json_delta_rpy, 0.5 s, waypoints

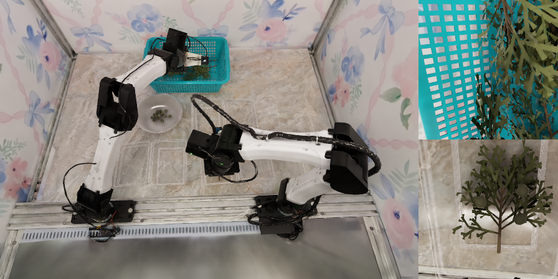R 106 -81 96, 14 6 -99, 6 -100 -5, 30. L 613 40 93, 74 -15 -66, -65 8 -75, 16. Camera -169 -39 838, 46 -2 -89, -4 -100 0

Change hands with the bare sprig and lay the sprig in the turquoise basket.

{"right": {"position": {"x": -2.1, "y": -10.2, "z": -4.9}, "rotation": {"roll": -3.9, "pitch": 1.3, "yaw": -0.1}, "grip": 0.31}, "left": {"position": {"x": 1.5, "y": -2.3, "z": -5.9}, "rotation": {"roll": 1.5, "pitch": -0.8, "yaw": 0.6}, "grip": 0.00}}
